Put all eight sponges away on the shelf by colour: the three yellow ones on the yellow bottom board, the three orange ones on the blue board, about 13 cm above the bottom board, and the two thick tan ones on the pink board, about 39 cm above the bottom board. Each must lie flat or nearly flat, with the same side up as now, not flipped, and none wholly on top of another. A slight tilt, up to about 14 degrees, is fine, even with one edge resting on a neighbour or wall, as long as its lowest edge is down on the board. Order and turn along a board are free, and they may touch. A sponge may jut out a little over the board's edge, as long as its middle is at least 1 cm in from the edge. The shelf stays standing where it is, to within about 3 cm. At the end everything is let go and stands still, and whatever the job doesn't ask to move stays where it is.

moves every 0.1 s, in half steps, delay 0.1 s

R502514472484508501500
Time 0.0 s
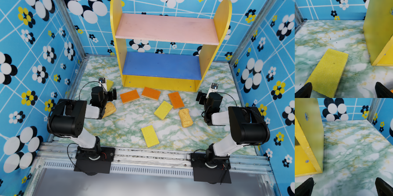C558 R599702390528537589596495472095 L442704399502541591600501497094

R504530442468516502500
R492518414460524501500
R476512399458528501500
R458514397458528501500
R453516401462530501500
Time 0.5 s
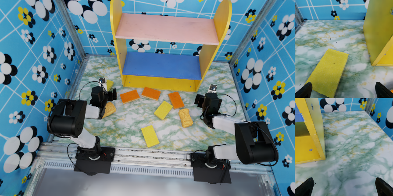C558 R594700381532548582594493467095 L442704399502541591600501497094

R440526398464522499500
R434536391467516494500
R441530378469506492500
R450516373473498490500
R460496391483492491500
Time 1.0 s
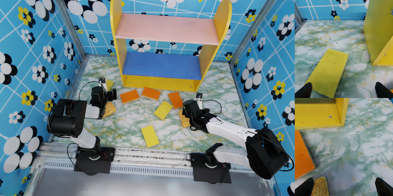C558 R576705365530563572595488471095 L442704399502541591600501497094

R461486409489488491500
R469486434493488492500
R475484454495490492500
R494484476500498494500
R507484491504502494500
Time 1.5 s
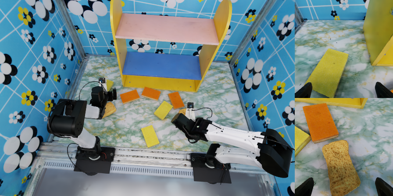C558 R562705347518570570598486488095 L442704399502541591600501497094

R514486499504506494500
R514486499504504494500
R512486501506504494500
R512486501506504494500
R508488501506502496500
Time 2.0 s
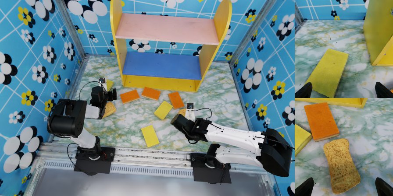C558 R562705346519570569598486488095 L442704399502541591600501497094

R506490502
R504494502
hold
hold
hold
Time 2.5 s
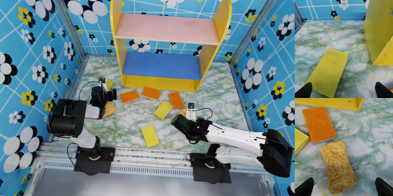C558 R563703347521567571598484486095 L442704399502541591600501497094

hold
R490522507500500502500
R483544513502500506500
R487564519
R497576520500498502500
R503568520500500500500
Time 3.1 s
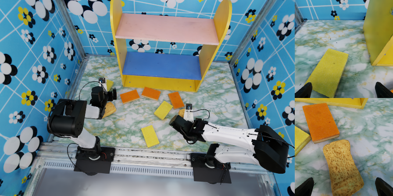C558 R562709348521567571598484486095 L442704399502541591600501497094

R503556518
R503544510498498502500
R506536506496500502500
R504528500
R506526496494498500500
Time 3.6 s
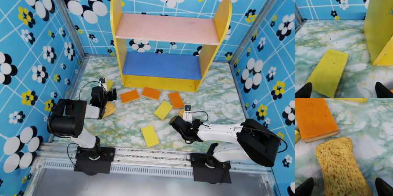C558 R563716351523566572597483484095 L442704399502541591600501497094

R505524492492498501500
R507524491492498499500
R507524489492498499495
R507522489492498499495
R507518491492498499493
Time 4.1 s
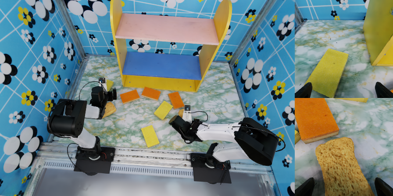C558 R563717351523566571597483485091 L442704399502541591600501497094

R504512496494498500493
R502508498496498500493
R502506496498498498493
R504506494498500498493
R504504494498500496493
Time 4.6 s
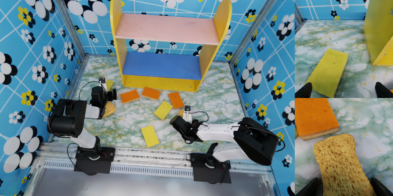C558 R563719351521568571598484485079 L442704399502541591600501497094

R504504496498500498493
R504502496498500498493
R504502496498500498493
R504502496500500498493
R504502496500500498493
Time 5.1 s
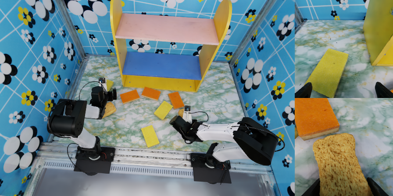C558 R563719351521568570598484486066 L442704399502541591600501497094

R504502498500500498493
R504500498500500498493
R504500500500500498493
R504500500500500498493
R502500500500500500493
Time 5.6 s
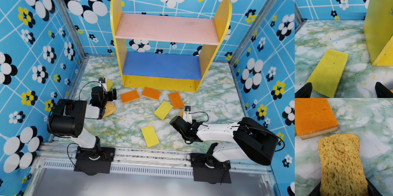C558 R563719351522568570598484485054 L442704399502541591600501497094

R500500500500500500493
R500500500500500500493
R498498500500500500493
R498498500500500500493
R498498500500500500495
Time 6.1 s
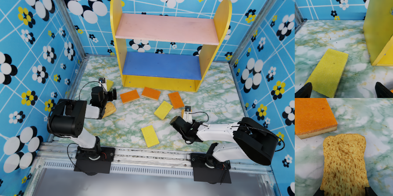C558 R563719351522568570597483485045 L442704399502541591600501497094

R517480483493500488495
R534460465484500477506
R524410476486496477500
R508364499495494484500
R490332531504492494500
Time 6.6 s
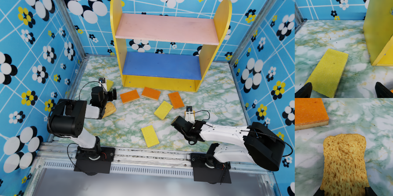C558 R567712347528570565596473488045 L442704399502541591600501497094

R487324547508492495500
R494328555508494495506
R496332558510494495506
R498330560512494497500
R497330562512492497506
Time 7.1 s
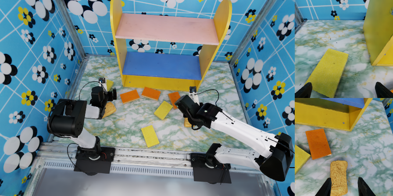C558 R564678357526566570596474489041 L442704399502541591600501497094

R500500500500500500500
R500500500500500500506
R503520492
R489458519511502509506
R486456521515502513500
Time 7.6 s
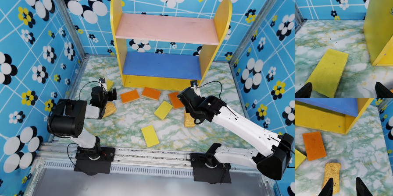C558 R566674358529568568594468492036 L442704399502541591600501497094

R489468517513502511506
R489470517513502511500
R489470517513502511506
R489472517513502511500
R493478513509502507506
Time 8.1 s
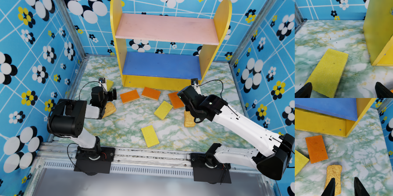C558 R565671359527566570595471491030 L442704399502541591600501497094

R497486508506502506500
R498492504504502504506
hold
R502500500500500500506
hold
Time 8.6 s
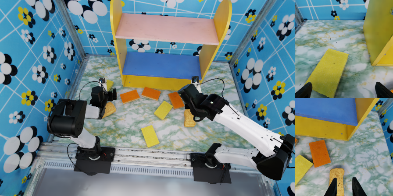C558 R564668360525565572596474490025 L442704399502541591600501497094

R502500500500500500506
hold
R500502498500500500506
hold
R500502498500500498506
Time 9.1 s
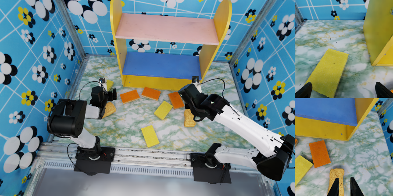C558 R564668361525565572596475489018 L442704399502541591600501497094

hold
R500502500500500498506
hold
R502502500500500498506
hold
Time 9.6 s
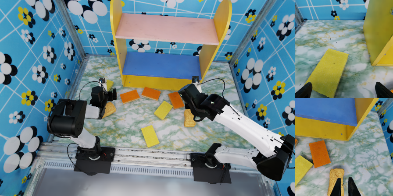C558 R564668361525565572596475489013 L442704399502541591600501497094

R502502500500500498506
hold
R500504500498500500506
hold
R500504498498500500506
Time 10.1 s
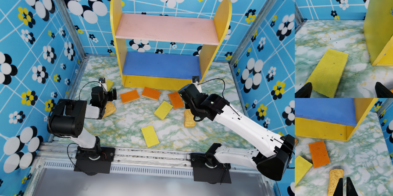C558 R565668361525564572596475489007 L442704399502541591600501497094

hold
R498504498498500500506
hold
R500504498498500500506
hold
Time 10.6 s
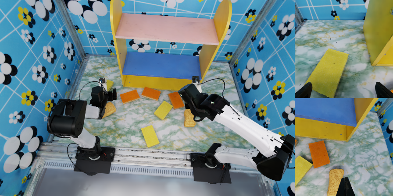C558 R565668361525564572596475489001 L442704399502541591600501497094

R500504500498500500506
hold
hold
R505500488504510504540
R512494475509522509540
R508512469522532522540
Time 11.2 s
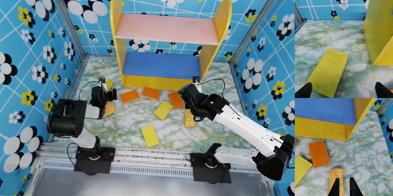C558 R565668360526565572596475488017 L442704399502541591600501497094

R502530470533540534540
R499568464537544537540
R495588464541546541526
R495602460539542537511
R497610462535536534500
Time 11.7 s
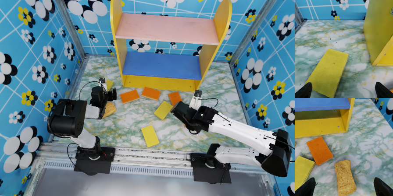C558 R564683351531560574594493467091 L442704399502541591600501497094

R503598466526526520500
R508586467519516509500
R508556477514508501500
R511538481510502493500
R508514493508502495500
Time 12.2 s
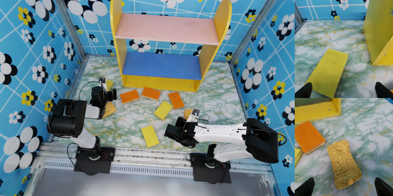C558 R564704342536557574590499457093 L442704399502541591600501497094

R506500500508500495500
R504494504508500497500
R504492504508498495500
R506492502506498494500
R506492502506498494500
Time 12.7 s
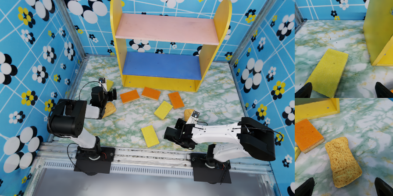C558 R564706342536556574590501456093 L442704399502541591600501497094

R506494502504498494500
R508496499502498494500
R506496500
R504498500
hold
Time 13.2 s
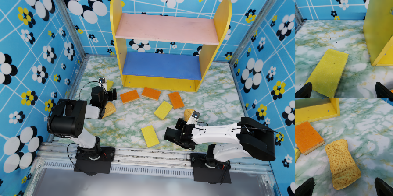C558 R565705342537554576590500456093 L442704399502541591600501497094

hold
hold
R497516508500496502500
R493532519502494504500
R496552524504496506500
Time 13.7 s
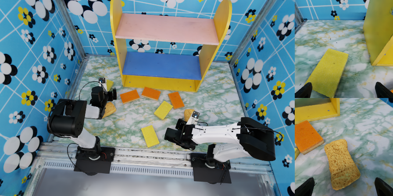C558 R566706342537553576591498458093 L442704399502541591600501497094

R494560533505498508500
R496556530505500508500
R494546527505500510500
R490532523505500510500
R491524517503502508500
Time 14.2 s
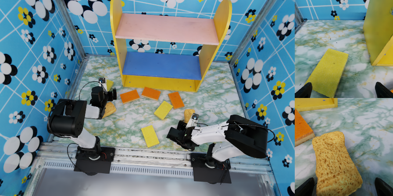C558 R569717345538553576591495458093 L442704399502541591600501497094

R491514515503502508500
R491508511503502508500
R493506509503502508495
R494506506502502506495
R496506504500502506493
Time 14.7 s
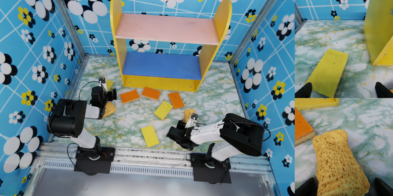C558 R569719346537553577591497459090 L442704399502541591600501497094

R498506504500502504493
R498504504500502504493
R498504502500502504493
R498502500500500502493
R498502500500500502493
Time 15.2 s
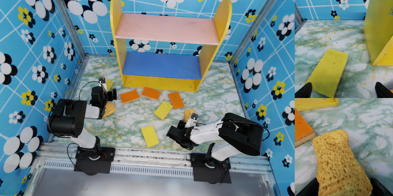C558 R568719347537553577591498458079 L442704399502541591600501497094

R500502498498500500493
R500502498498500500493
R500502498498500500493
R500502498498500500493
R500502498498500500493
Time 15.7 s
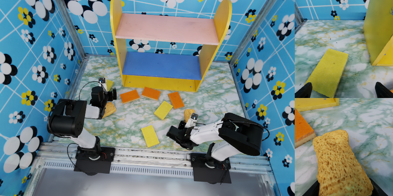C558 R568719347536553577591499458065 L442704399502541591600501497094

R500502498498500500493
R500502498498500500493
R500502498498500500493
R500500500500500500493
R500500500500500500493
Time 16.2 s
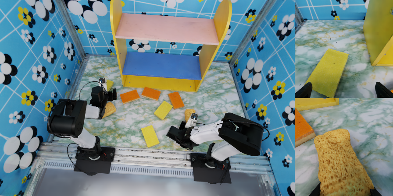C558 R568720347536553577591499458053 L442704399502541591600501497094

R500500500500500500493
R500500500500500500493
R498500500500500500495
R513478487495500488495
R528458476488502479506
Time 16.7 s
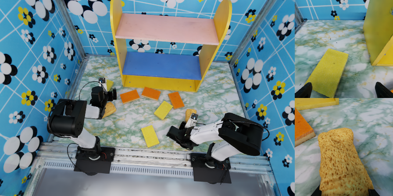C558 R569720346537553576591498458050 L442704399502541591600501497094

R517414481488496477500
R497380490488490479500
R475356510493484484500
R468348522493480484500
R468350530493478482500
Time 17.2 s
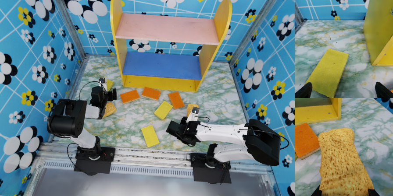C558 R566700347537554576592493461050 L442704399502541591600501497094

R468350534495480484500
R471352536495482486500
R469350536497482488500
R469350538499480490500
R467352541499480490500
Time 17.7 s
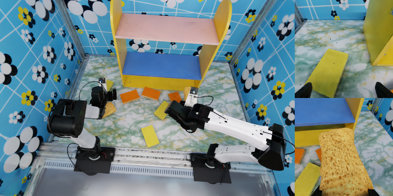C558 R557669355530553580595491470049 L442704399502541591600501497094

R463356545499480490500
R459356547499478492500
R458358553501476492500
R458358555504474494500
R459362563506474496500
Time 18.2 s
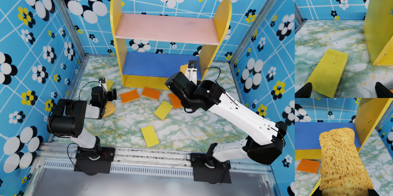C558 R549639365522551583598490481049 L442704399502541591600501497094

R459366567506472498500
R467382567508478501500
R475396564513484507500
R484422549513490509500
R491438541513494509500
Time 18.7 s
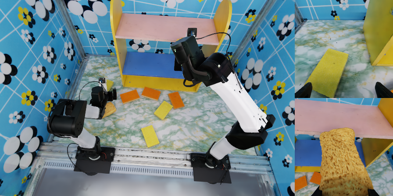C558 R543615379513547588599493489049 L442704399502541591600501497094

R494460523509496507500
R493472513508496505500
R494480504506496506500
R494480504506498506500
R494480504506498506500
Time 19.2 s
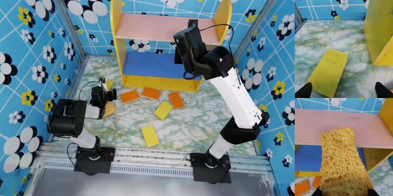C558 R543612382511545588599494490049 L442704399502541591600501497094

R494480504507498508500
R496482504506498506500
R496486504506498506500
R498486504506500506500
R500490502504500504500
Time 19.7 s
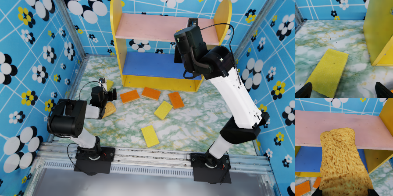C558 R542610383510544589600495491049 L442704399502541591600501497094

R502494498
R504496498
R504498496
R504498496
R504498496
R502498496
R502498498
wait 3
R492494523504496502500
R483488545506490504500
